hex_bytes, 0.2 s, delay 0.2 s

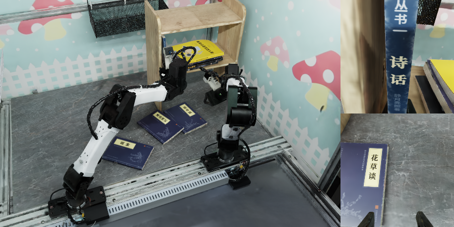R 196 901 1135, -39 75 54, 81 0 59, 45. L -10 747 1204, -33 1 94, 94 -10 33, 10. Camera 1018, 1 66 75, 100 -1 0

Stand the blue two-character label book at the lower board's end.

8008008008008008008037E48088057F88107FFBA6
